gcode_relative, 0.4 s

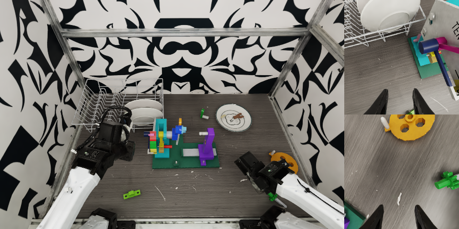R 182 -290 104, 41 -36 -84, -86 -45 -23, 43. L 262 233 212, 62 -17 -77, -26 -97 0, 33. Camera -125 73 887, 63 -2 -78, -1 -100 1

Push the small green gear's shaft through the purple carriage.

T1 G91 G1 X-18.4 Y-36.3 Z-5.6 A15.6 B7.6 C-24.2 S39.6
T2 G91 G1 X0.0 Y0.0 Z0.0 A0.0 B0.0 C0.0 S33.2
